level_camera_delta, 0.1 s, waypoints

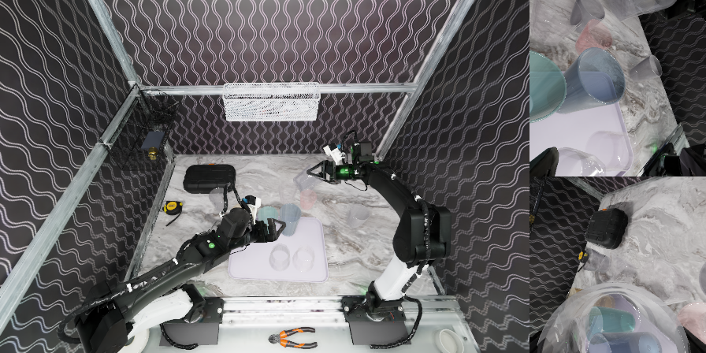R 188 653 546, -84 45 31, 54 76 37, 83. L 22 681 342, 74 46 49, 64 -71 -30, 93. Camera 881, -1 77 63, 100 1 0

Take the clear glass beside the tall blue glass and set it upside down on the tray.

R467448483500507523495 L505456523500499474501
